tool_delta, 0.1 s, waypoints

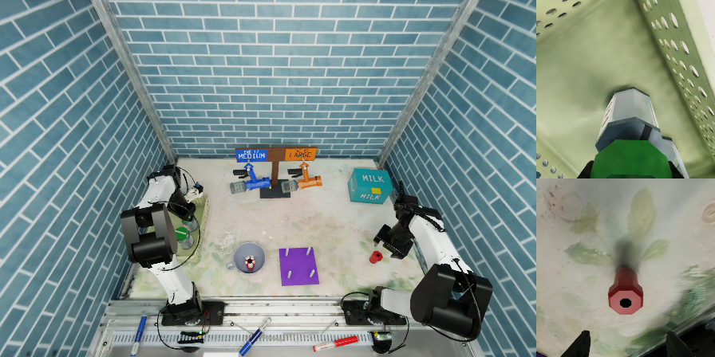R 429 777 316, 1 100 0, 73 -1 -68, 56. L -328 790 458, 0 100 2, 86 0 -51, 47. Camera 883, 1 77 64, 100 -1 0

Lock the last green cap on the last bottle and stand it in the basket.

R503495515500499499499 L500500500500500500521
